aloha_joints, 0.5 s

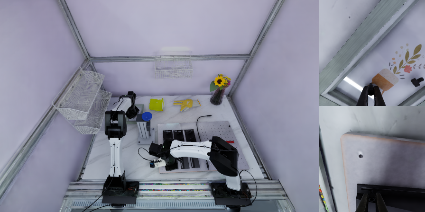R joints 70 115 81 -62 3 -30, 127 18 41, 0 -11 -99, 98 17 -1, 8. L joints -1 137 114 -59 -4 -45, 496 306 25, 13 6 -99, 69 -72 5, 8. Camera -117 64 879, 65 3 -76, 2 -100 -3
[-0.010, 2.395, 1.990, -1.027, -0.068, -0.778, 0.09, 1.218, 2.007, 1.420, -1.076, 0.051, -0.528, 0.09]

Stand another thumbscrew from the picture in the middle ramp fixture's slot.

[-0.030, 2.378, 1.967, -1.003, -0.081, -0.861, 0.00, 1.216, 2.020, 1.417, -1.070, 0.049, -0.530, 0.00]
